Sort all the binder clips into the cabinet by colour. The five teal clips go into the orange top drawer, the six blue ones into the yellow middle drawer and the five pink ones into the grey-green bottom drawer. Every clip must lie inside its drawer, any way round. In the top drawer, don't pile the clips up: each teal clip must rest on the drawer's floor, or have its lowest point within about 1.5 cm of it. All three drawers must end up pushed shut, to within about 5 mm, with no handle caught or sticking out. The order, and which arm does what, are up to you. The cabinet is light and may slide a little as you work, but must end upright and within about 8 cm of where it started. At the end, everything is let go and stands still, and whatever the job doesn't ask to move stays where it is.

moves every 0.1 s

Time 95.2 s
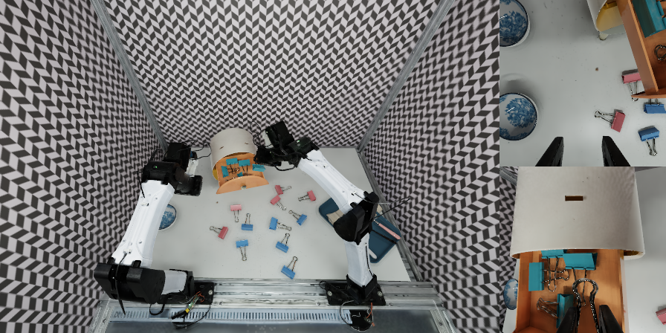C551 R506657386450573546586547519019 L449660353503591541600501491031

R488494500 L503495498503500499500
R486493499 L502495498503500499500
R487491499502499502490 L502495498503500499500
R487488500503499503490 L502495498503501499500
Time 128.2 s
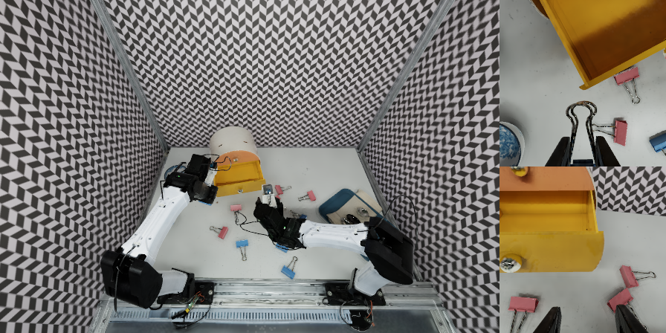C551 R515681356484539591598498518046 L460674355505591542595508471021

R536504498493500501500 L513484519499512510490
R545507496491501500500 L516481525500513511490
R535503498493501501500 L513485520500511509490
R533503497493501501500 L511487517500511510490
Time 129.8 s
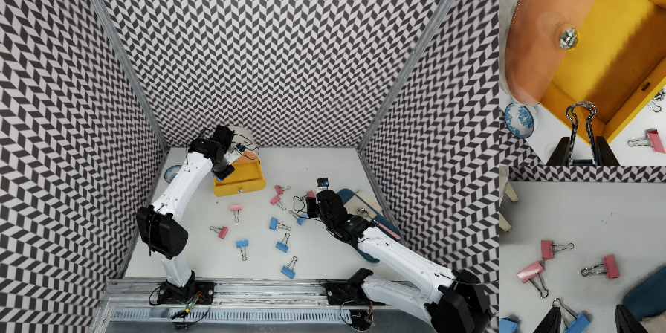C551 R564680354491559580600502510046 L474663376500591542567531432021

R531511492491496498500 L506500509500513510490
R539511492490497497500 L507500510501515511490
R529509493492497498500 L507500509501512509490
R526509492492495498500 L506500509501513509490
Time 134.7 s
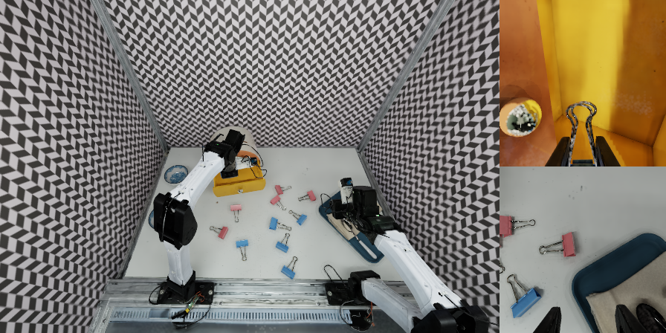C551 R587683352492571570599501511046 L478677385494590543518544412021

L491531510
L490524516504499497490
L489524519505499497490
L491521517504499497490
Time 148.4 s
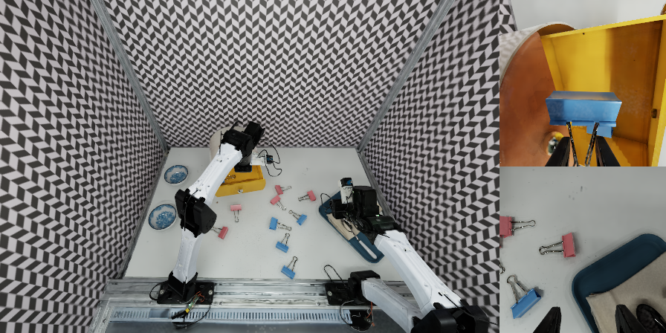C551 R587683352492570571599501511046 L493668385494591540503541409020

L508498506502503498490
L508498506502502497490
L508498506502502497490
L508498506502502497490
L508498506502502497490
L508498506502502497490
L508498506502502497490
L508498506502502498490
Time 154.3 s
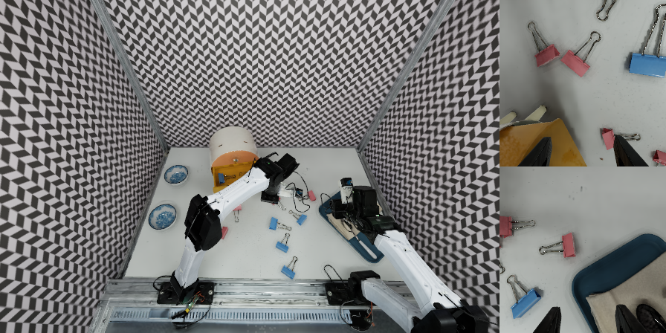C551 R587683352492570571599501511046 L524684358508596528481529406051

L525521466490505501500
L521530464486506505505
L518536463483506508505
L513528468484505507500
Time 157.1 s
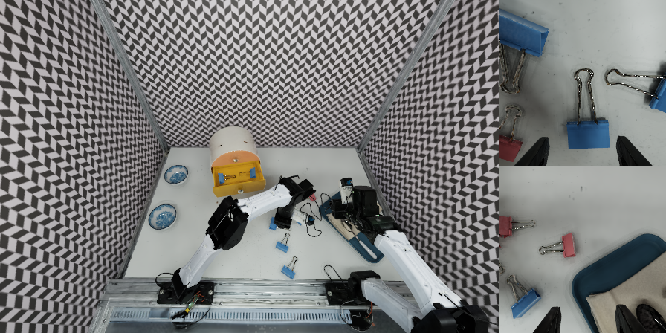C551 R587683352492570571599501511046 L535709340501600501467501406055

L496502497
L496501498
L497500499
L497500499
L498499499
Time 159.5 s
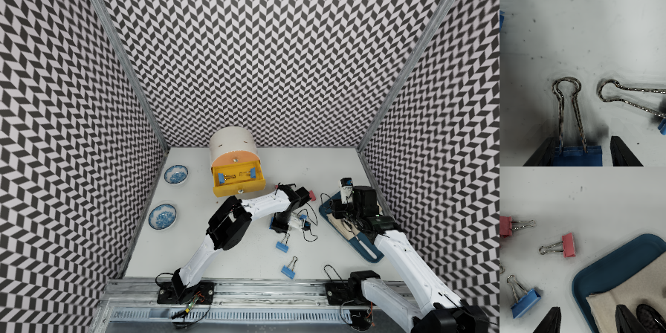C551 R587683352492570571599501511046 L533719337498600498471498404045

L505508507502497498500
L502507505
L500506504501498500463
L499505503500498500463
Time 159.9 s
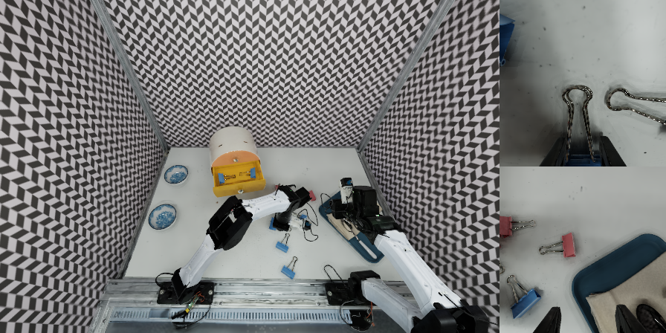C551 R587683352492570571599501511046 L534720338500600499471499404024

L499504504500498500481
L499504504500498500488
L499504503500498500488
L499504503500498500488
L499489503
L500473503
L499458504
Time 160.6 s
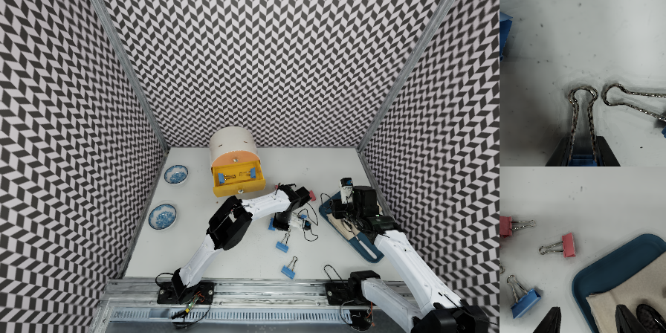C551 R587683352492570571599501511046 L534717338499600499471498404021

L500446506
L487442510503497498490
L474440514504496497490
L461437521506494495490
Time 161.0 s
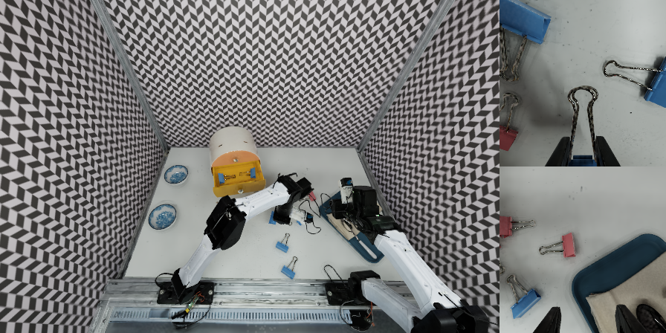C551 R587683352492570571599501511046 L532705341501600500473500404020

L456432528508494492490
L454433529509494492490
L456438528509496492490
L457444527508496492490
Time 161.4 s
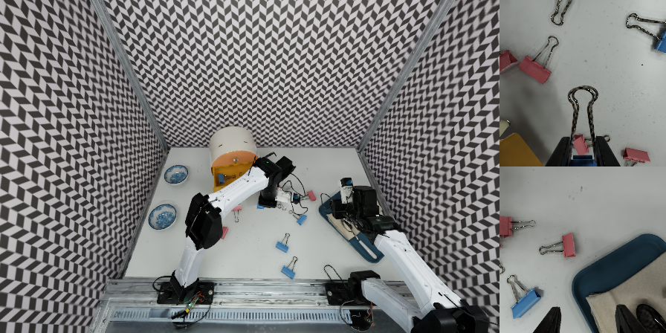C551 R587683352492570571599501511046 L519687351509599508482509402020

L457445528508497492490
L457445531509496491490
L459443534510496490490
L463449533509496489490
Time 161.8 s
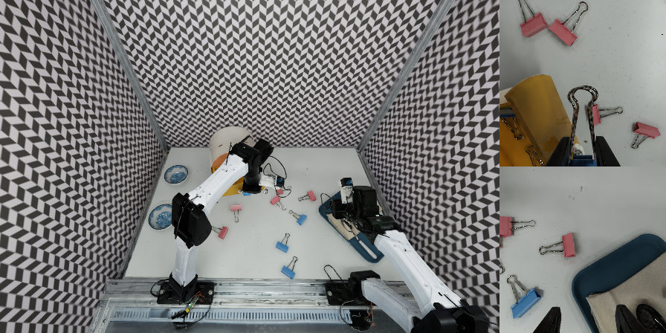C551 R587683352492570571599501511046 L505675361514598513490515402020

L468456532508497490490
L472463528507497491490
L475471529506497491490
L478481529504497492490
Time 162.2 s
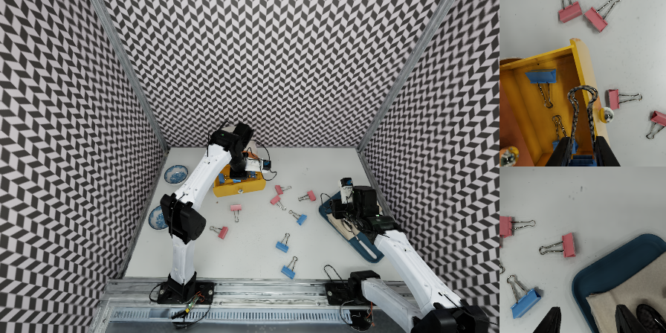C551 R587683352492570571599501511046 L495665371521596520497521402020

L481491529502498494490
L485496526501498495490
L492497517501500496490
L495499512501500496490
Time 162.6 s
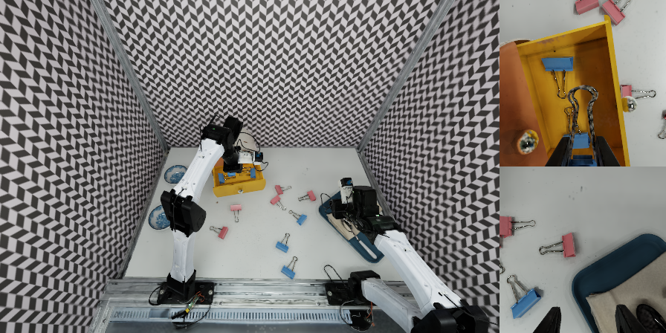C551 R587683352492570571599501511046 L490666378524595520501520402020

L497499511502500497490
L497501513503500497490
L497503514503499497490
L497505515503499497490
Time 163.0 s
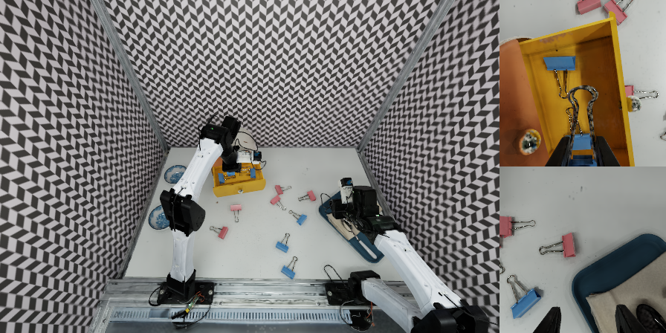C551 R587683352492570571599501511046 L490667379525595520502520402020

L497506514502499497490
L497505514503499498490
L498505514503499498490
L499504511502500498490
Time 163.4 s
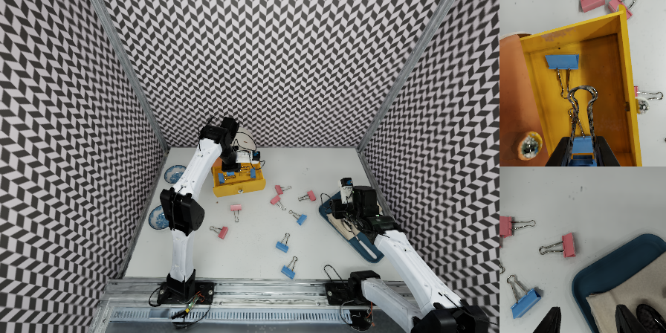C551 R587683352492570571599501511046 L489668381526594521503520402020

L499502510502500498490
L499501509
L499500508
L499500508
L499499508
L499500508
L499500507
L498499507
L499499507
L498499507
L498499507
L498499507
L498499507
L498499507
L499499507
L499499507
L499499507
L499499507
L499499507
L499499507
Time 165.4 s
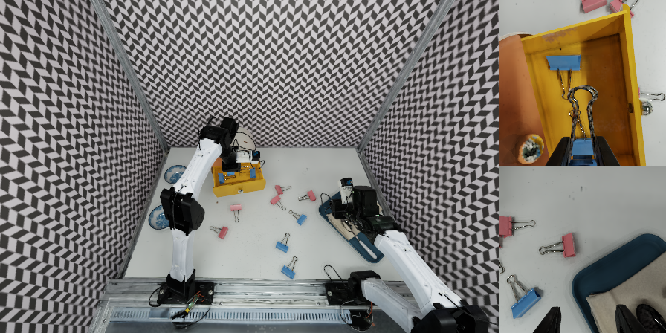C551 R587683352492570571599501511046 L489669382527594521503521402020

L499499507
L499499505
L500499503
L500497502
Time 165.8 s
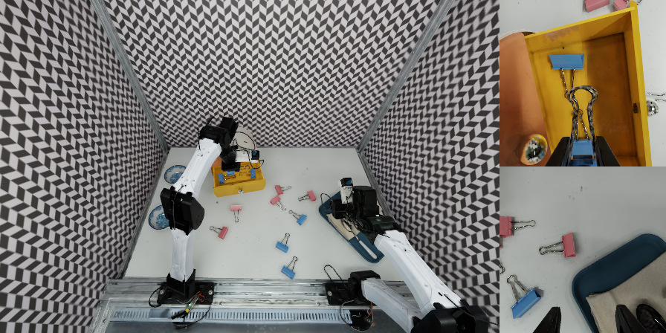C551 R587683352492570571599501511046 L489669383527594521503521402020

L500497502
L500497501
L500497501
L505509499
L510519498
L512528499
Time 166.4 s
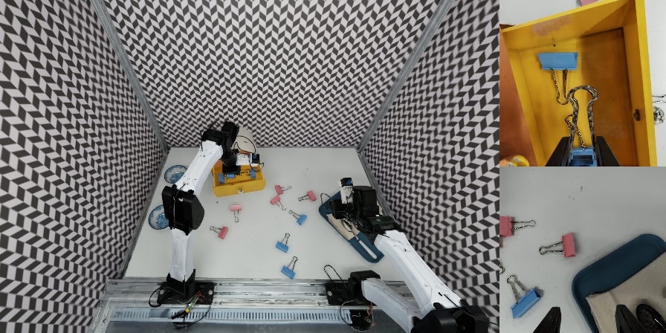C551 R587683352492570571599501511046 L489678382526595517503516401020

L513520503505500498490
L515512508508500497490
L515509510509500497490
L513503510509499497490
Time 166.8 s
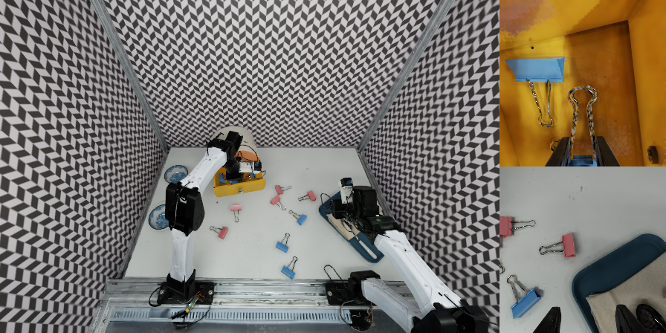C551 R587683352492570571599501511046 L491688383526595517502517401020

L511505509507499498490
L510504507505500499514
L508504504503500499512
L507504500501500500510
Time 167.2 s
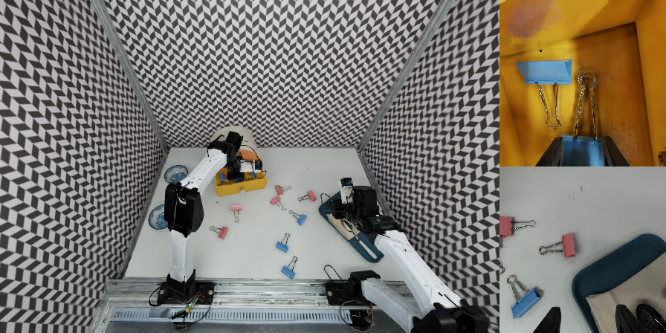C551 R587683352492570571599501511046 L492688385528594522503522402031

L506504499
L505504498
L505504498
L502488495
L499472492
L496457489
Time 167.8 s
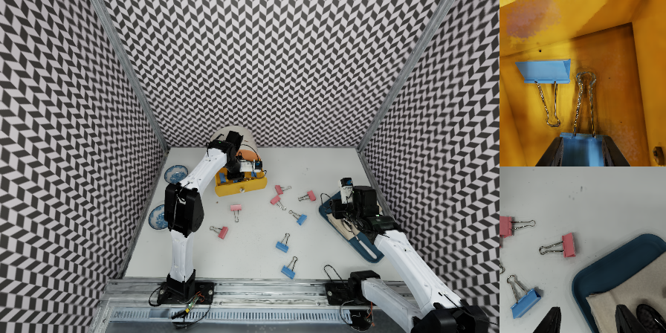C551 R587683352492570571599501511046 L492685385528594521503521402031

L493444489
L493445483499498501500
L493450476496496501500
L503476466491491502505
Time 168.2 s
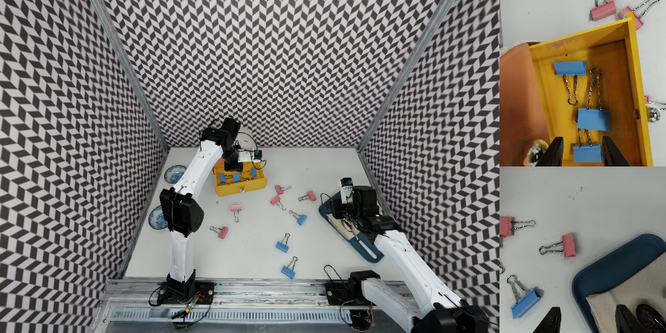C551 R587683352492570571599501511046 L492668383530592525505525403032

L512499460488485503505
L516512461487485504500
L517509462490482503505
L515499467495479502505
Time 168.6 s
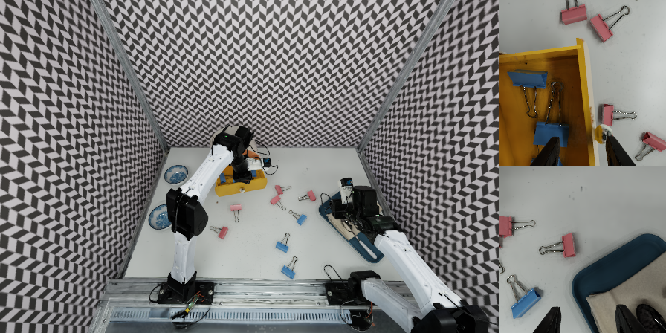C551 R587683352492570571599501511046 L499675371524596513515509402039

L511495472497479502500
L515494474499479502505
L518496474499478502505
L515497475499479502500
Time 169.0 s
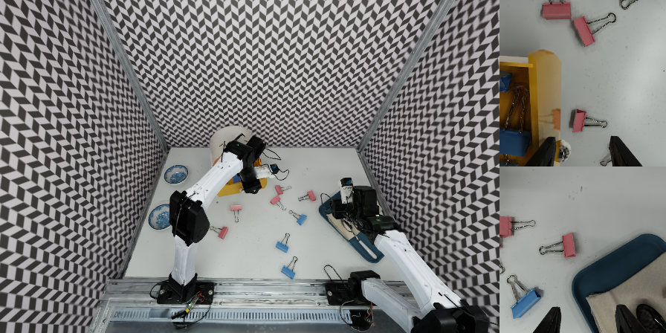C551 R587683352492570571599501511046 L506679362519598509531503405044

L516499474499478502500
L516499475499477502500
L515498476500478502500
L518499475500478502506
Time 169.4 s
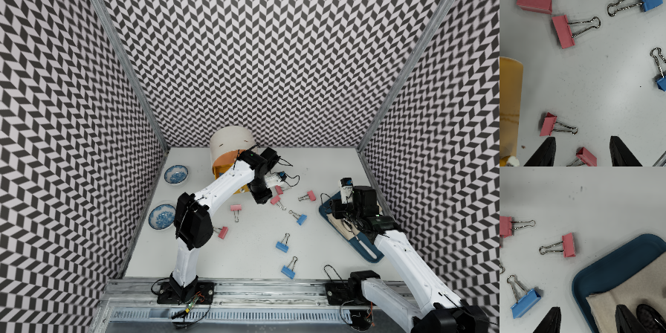C551 R587683352492570571599501511046 L514683353514599506546499411045

L518502474500478503506
L518504475499478503500
L519507474499478504500
L519512475498478505500
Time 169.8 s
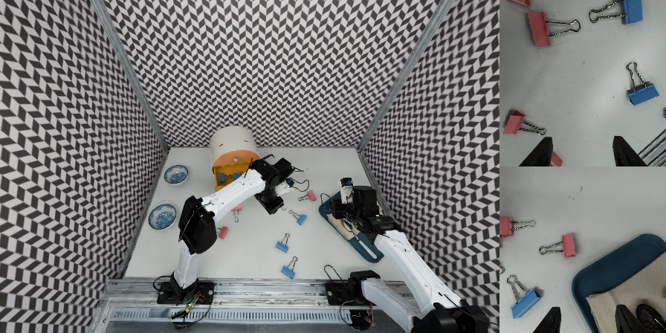C551 R587683352492570571599501511046 L522685344513599505560496420049

L519518474498478506500
L520523474497478507505
L520523474497478507505
L521521474498478507500
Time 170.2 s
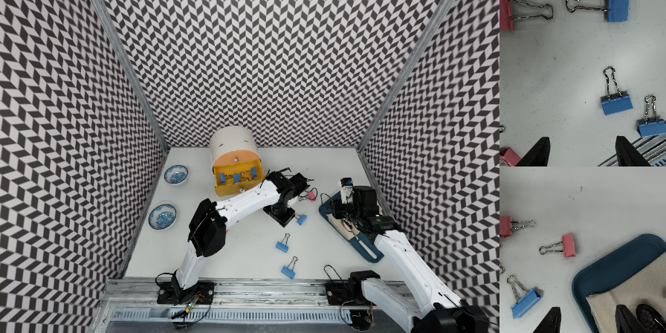C551 R587683352492570571599501511046 L530693333507600501573495432054

L513512485500482505500
L514511487501483505500
L514509489502484504500
L516511488502485504500
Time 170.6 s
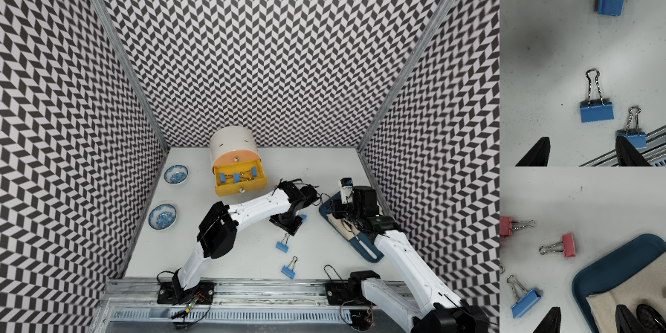C551 R587683352492570571599501511046 L536699327503600498582496443054

L513511488502487504500
L508511494503491503500
L503508501504493501500
L500508505504495501500
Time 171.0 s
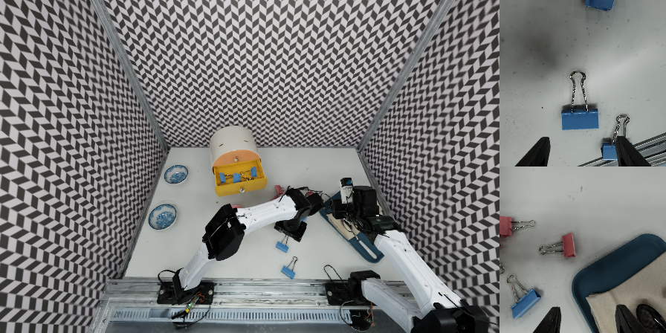C551 R587683352492570571599501511046 L539704324502600498586497450054

L497510504503497502500
L496509503503498503500
L496509503503498503500
L495510503503499503500
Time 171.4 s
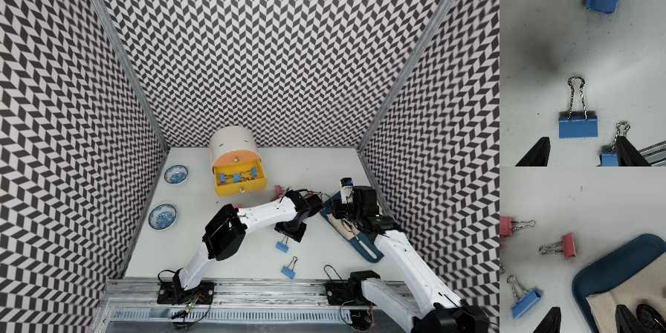C551 R587683352492570571599501511046 L540706324503600498587496451054

L494511502503499504500
L494509502503499504500
L495506503503499504500
L495504503503499504500
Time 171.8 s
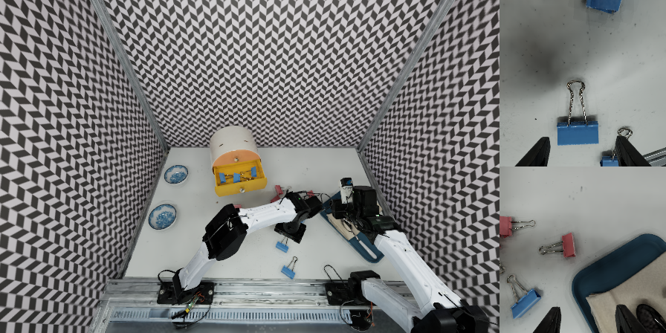C551 R587683352492570571599501511046 L540708324503600498587496451054

L494503502503499504500
L494502502503499504500
L493501502503499504500
L493501502503499504500
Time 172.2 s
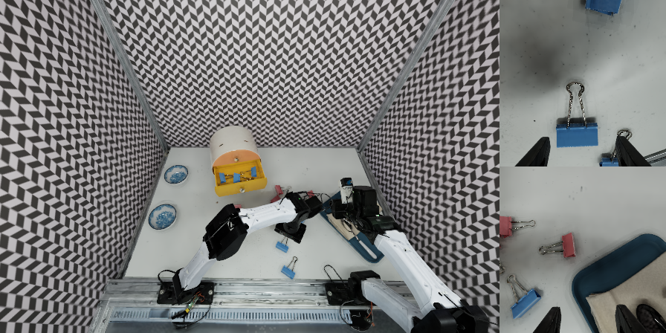C551 R587683352492570571599501511046 L540709324504600498587496451054

L493501502502499504500
L493501502502499504500
L493501502502499504500
L493501502503499504500
L493501502502499504500
L493501502502499504500
L493501502502499504500
L493501502502499504500
L493501502502499504500
L493501502502500504500
L493500501502500504500
L495500500502500503500
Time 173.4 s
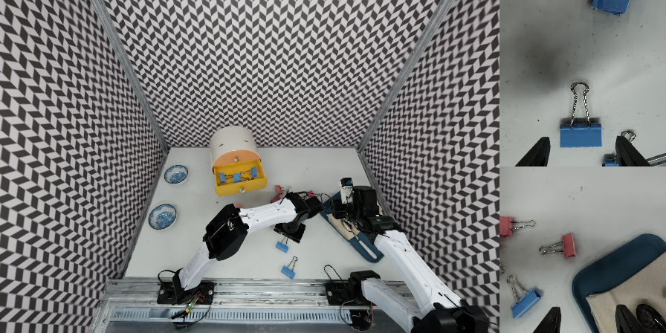C551 R587683352492570571599501511046 L539709325502600500588498452054

L496500500
L497500500
L498500499
L498500499
L498500499
L498500499
L498500498
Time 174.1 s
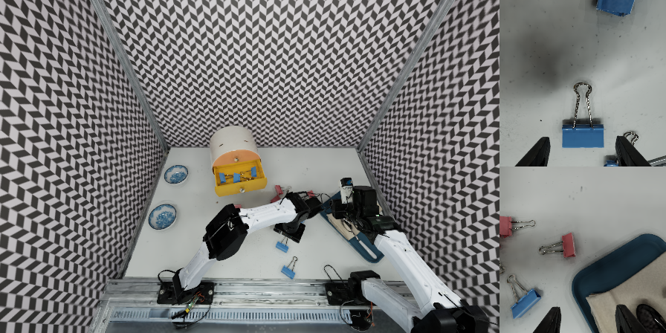C551 R587683352492570571599501511046 L539709325501600501588500452054

L497513496500501501490
L497526494500501501490
L497533496500501501494
L503530500
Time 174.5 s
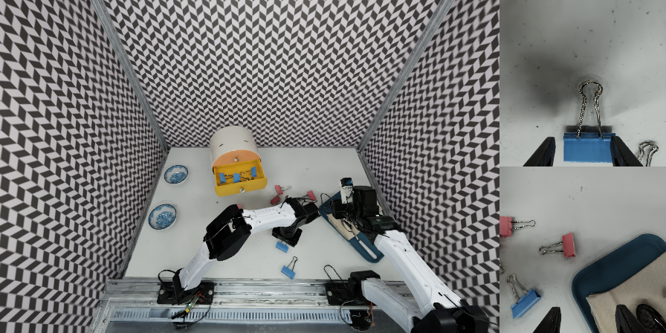C551 R587683352492570571599501511046 L536717323497600499587502451045

L508521503502500497500
L508514504502500496500
L507507503502500497500
L506504503501500497500
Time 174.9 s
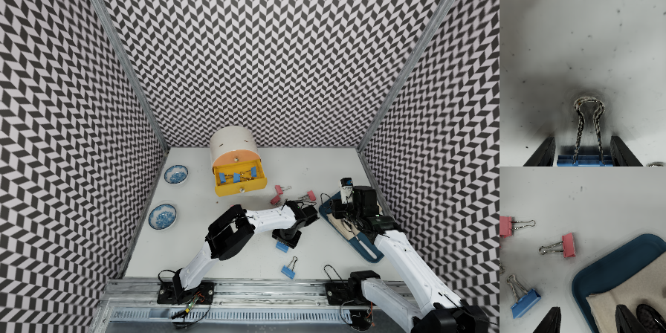C551 R587683352492570571599501511046 L536721323497600499587502451045

L504504502501500498463
L505503502501500498463
L502503502501500499481
L501503501501500499488
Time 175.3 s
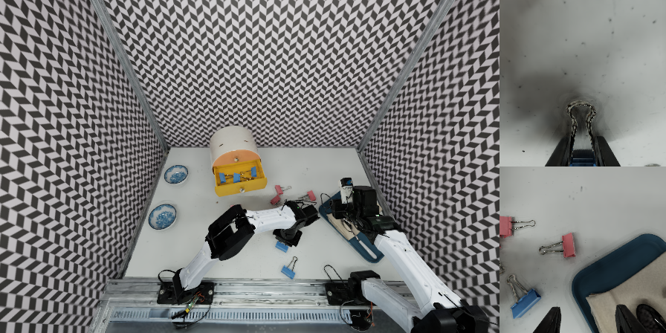C551 R587683352492570571599501511046 L537721323499600500587501451021

L501503501501500499488
L501503501501500499488
L501487501
L501472501
L501456503
L502441505501501498490
L492435515504507496490
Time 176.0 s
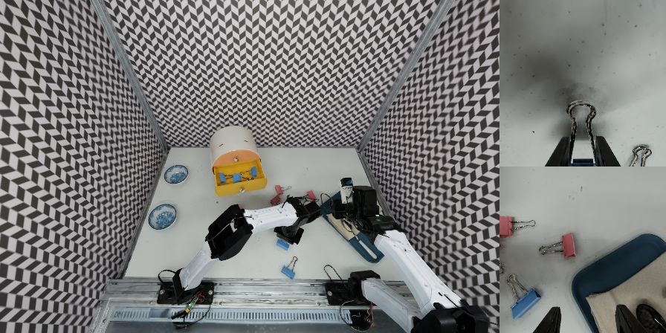C551 R587683352492570571599501511046 L538714324498600500587501451021

L477434523505513495490
L463435531507519494490
L456435540508522493490
L453440542510525494490
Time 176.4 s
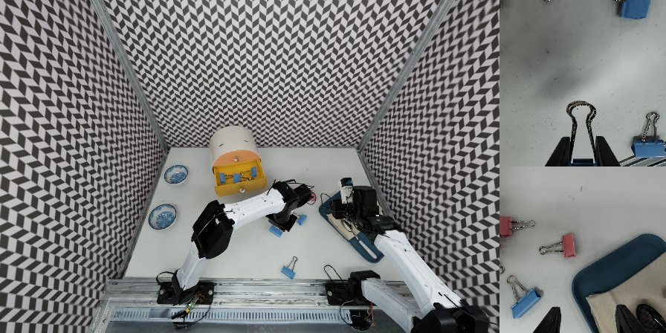C551 R587683352492570571599501511046 L531700331503600504581500441021

L454445539510527495490
L456449537510529495490
L456449536511530495490
L456449537511530495490
